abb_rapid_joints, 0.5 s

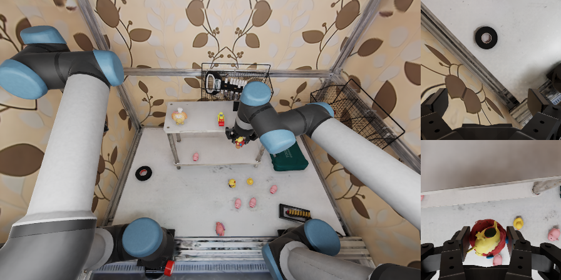R joints -157 -108 112 -106 -97 26, 333 -47 335, 25 -2 -97, -7 -100 0, 40. L joints -173 -108 93 -74 -90 50, 322 483 439, -1 0 -100, -68 -73 1, 85. Camera -132 81 880, 65 -1 -76, 0 -100 1
T_ROB_R: MoveAbsJ [-156.9,-108.3,112.1,-106.4,-96.5,26.4], vmax, fine, tool0;
T_ROB_R: g_MoveTo 39.6;
T_ROB_L: MoveAbsJ [-172.7,-108.4,92.7,-73.7,-89.9,50.4], vmax, fine, tool0;
T_ROB_L: g_MoveTo 85.0;

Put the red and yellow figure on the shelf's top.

T_ROB_R: MoveAbsJ [-162.5,-107.5,98.7,-95.9,-92.6,8.9], vmax, fine, tool0;
T_ROB_R: g_MoveTo 0.3;
